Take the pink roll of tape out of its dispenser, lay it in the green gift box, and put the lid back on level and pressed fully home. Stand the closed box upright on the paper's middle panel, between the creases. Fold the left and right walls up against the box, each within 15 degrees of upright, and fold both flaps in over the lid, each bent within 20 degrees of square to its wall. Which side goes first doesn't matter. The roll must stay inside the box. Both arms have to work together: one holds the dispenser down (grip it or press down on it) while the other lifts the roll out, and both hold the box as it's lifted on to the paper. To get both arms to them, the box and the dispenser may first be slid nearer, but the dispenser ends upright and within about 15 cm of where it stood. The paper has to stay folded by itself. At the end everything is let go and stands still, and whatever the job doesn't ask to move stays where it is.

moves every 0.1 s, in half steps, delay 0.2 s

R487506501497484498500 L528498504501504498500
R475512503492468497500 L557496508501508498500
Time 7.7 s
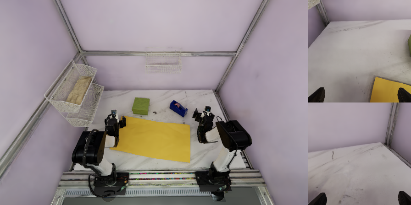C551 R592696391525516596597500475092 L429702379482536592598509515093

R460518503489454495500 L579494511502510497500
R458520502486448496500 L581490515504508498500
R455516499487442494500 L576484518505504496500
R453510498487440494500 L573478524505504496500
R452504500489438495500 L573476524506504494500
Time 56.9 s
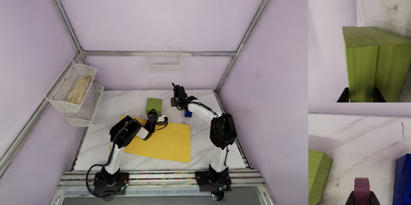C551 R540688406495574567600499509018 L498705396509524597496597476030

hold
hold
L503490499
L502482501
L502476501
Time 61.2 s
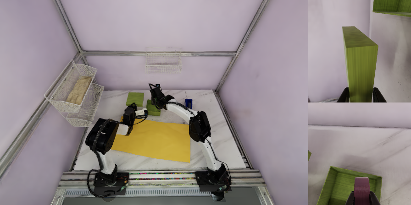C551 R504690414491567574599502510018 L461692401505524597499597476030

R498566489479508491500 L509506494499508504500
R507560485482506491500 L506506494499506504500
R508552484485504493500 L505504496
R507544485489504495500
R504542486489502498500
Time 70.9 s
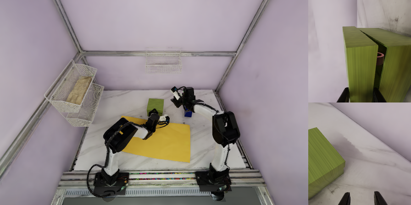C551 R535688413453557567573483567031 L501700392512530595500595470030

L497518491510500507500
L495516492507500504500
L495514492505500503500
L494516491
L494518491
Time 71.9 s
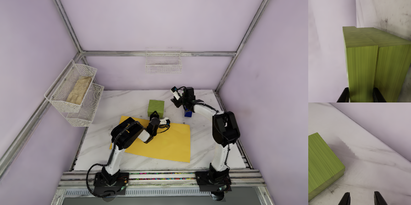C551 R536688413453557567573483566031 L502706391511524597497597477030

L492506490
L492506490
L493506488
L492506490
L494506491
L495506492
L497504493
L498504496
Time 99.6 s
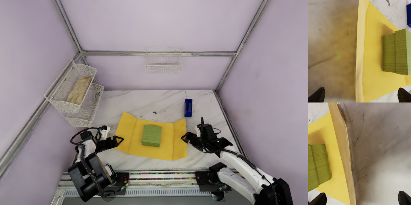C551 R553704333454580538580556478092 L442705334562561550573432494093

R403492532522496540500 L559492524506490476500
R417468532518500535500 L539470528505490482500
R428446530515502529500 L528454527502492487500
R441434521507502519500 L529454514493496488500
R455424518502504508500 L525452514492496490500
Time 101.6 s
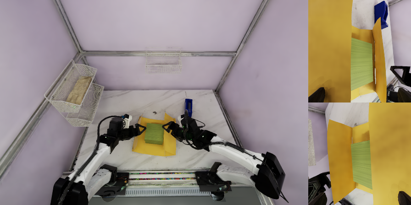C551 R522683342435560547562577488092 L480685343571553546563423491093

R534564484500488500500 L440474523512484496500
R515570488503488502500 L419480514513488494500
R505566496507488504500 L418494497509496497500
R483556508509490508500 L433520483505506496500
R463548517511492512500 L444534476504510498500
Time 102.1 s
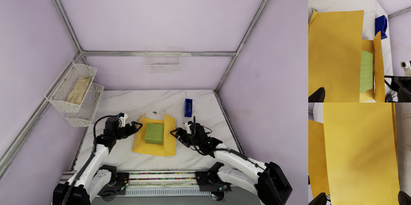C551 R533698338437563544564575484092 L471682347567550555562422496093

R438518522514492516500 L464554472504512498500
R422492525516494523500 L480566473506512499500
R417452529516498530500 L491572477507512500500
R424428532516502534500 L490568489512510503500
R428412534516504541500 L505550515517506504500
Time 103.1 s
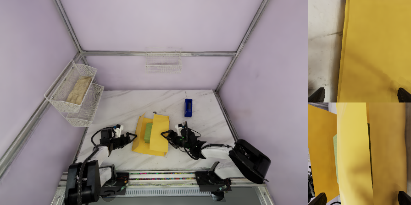C551 R515703340423546544547588490092 L465708340573550546557418498093

R479452517511502519500 L545436544515486488500
R484464514510500514500 L546430532509486487500
R488472511508498510500 L547434523507484485500
R489478510507498507500 L548440522507484485500
R490484508506498506500 L547456523506486487500
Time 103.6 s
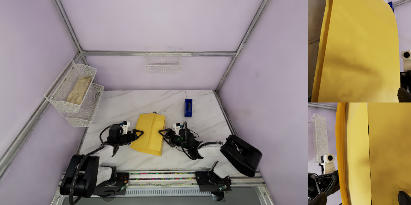C551 R511700342419536547537593491092 L476703344577544547552415494093

R491488506 L542468523505484489500
R494490506 L524476525505484492500
R495492504 L510478525507486493500
R507486500499498487500 L494474520508490498500
R522482495496498473500 L484472518509494504500
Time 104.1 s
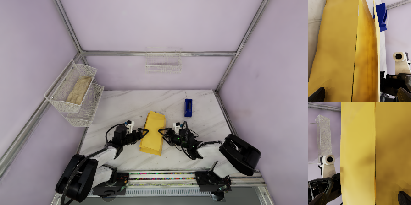C551 R511698343419534548535594493092 L484700345577541549549413497093

R537476491494498458500 L459460519512496515500
R554492483489498443500 L440448523514496523500
R569514478481500433500 L436430521515500531500
R584524473477502428500 L443430506509502537500
R589514470477504433500 L449434493504504538500
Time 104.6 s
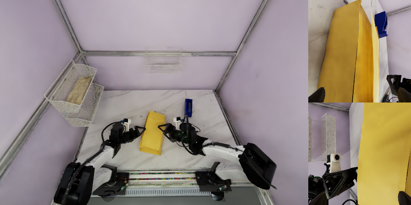C551 R511685344421538548543590498092 L477695348572543554553416496093

R589500470478504435500 L452438486501504539500
R573516471481502449500 L465464487498502529500
R558536473483502460500 L479486489497500522500
R549556472484502470500 L487504491497498515500
R539548477488502478500 L488498500501496510500
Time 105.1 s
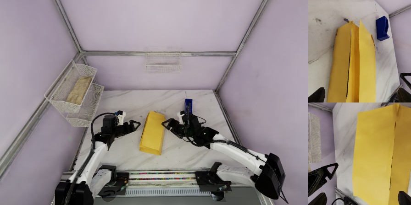C551 R519676343433559546564577494092 L469681348566552554567426490093

R531534485492502483500 L490488508507496507500
R528528487495502485500 L490484512508496505500
R524524489496502488500 L491482513508496505500
R517520492497502491500 L495482511508496503500
R510516495496502495500 L497488508506498502500
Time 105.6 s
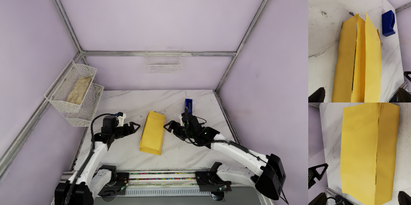C551 R523680341439566543570571490092 L468683347564557552570429492093

R507512497 L499494504
R503506499 L501498503
hold
hold
hold
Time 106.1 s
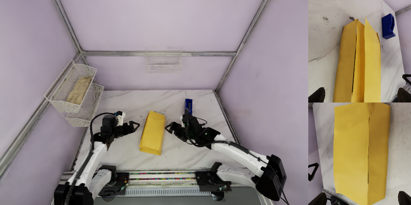C551 R525682340442569542572568488092 L468682347562557554571430491093

R497498501
hold
R497498501
R497496501
R497496501
R497496501
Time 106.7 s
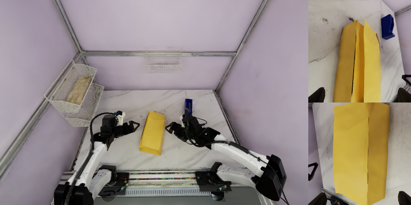C551 R525682340442569542573568488092 L468681348562556555571430490093

R468496505
R439498510
R415498517502500504500
R402490522503502507500
R402478529507506512500
R401474531507506512500
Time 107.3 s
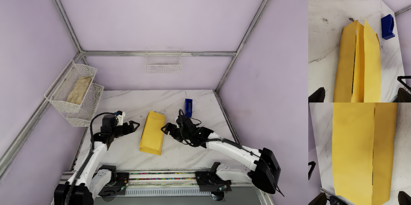C551 R517685340442571540574567488092 L468681348562556555571430491093

R401476531507506512500
R400480528505506510500
R414494525505506508500
R431508522505506508500
R460520517504506505500
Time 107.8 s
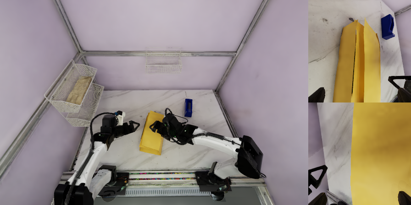C551 R499685343439568541571570489092 L468681348562556555571430490093

R478524512504504505500
R490524508505504503500
R499536502
R502542501
R502542501
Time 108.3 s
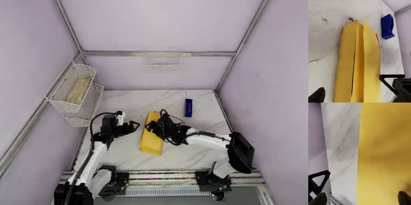C551 R494688345438565543568572490092 L468681348563556554571430490093

R506530502
R512524500
R513520499
R515516495
R515508495496500495500
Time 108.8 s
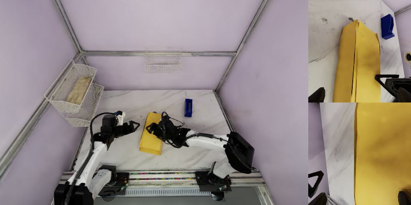C551 R495692345437564544567573490092 L468681348563556554571430490093

R515502495496500495500
R518482495496500495500
R517464492496498495500
R532452492
R541444491499498497500
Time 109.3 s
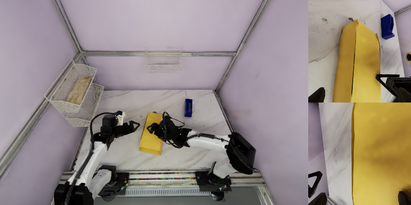C551 R497692345438565544568573489092 L468681348563556554571430490093

R561456487499498494500
R576472482498496492500
R580494480498494489500
R576514475494494487500
R561518475493492486500
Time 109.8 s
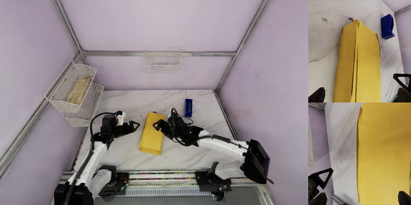C551 R507681344438563547567574489092 L468681348563556554571430490093

R537516479493492488500
R531512482494492491500
R528514482495492492500
R531512482495494492500
R525508483497494493500
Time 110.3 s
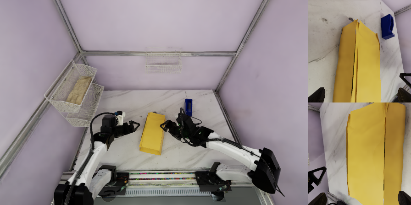C551 R518681343440566546569571488092 L468681348563556554571430490093

R521508485497494493500
R520510487497494493500
R522510488495496492500
R520510487494496494500
R515508488496496495500
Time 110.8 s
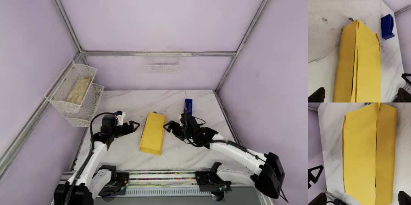C551 R522681342441567545570570488092 L468681348563556554571430490093

R509510489496494495500
R505510489496494495500
R504510491496496495500
R502510489496496495500
R501508491498496496500
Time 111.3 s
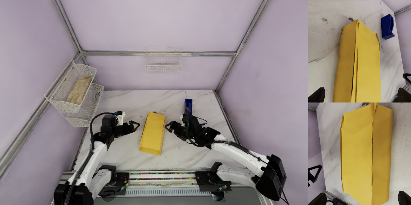C551 R524681341441567545571569488092 L468681348563556554571430490093

R500508493
R501504496
R501504496
hold
hold
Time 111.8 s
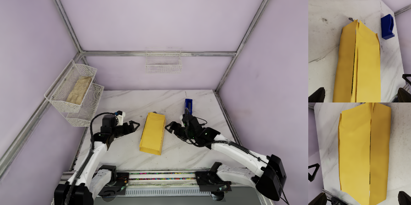C551 R525682340442569543572568489092 L468681348563556554571430490093

hold
hold
hold
hold
hold
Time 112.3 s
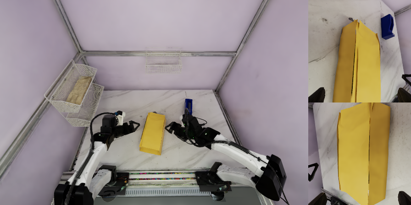C551 R525682340442569543573568489092 L468681348563556554571430490093

hold
hold
hold
hold
hold
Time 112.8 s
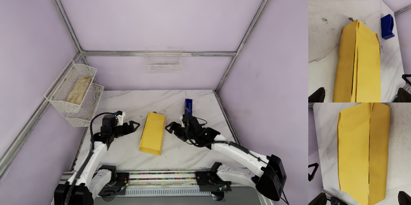C551 R525682340442569543573568489092 L468681348563556554571430490093

hold
hold
hold
hold
hold
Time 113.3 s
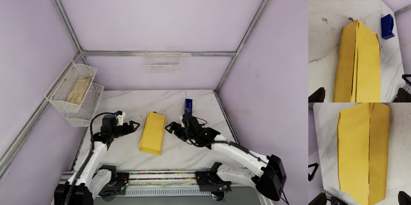C551 R525682340442569543573568489092 L468681348563556554571430490093

done
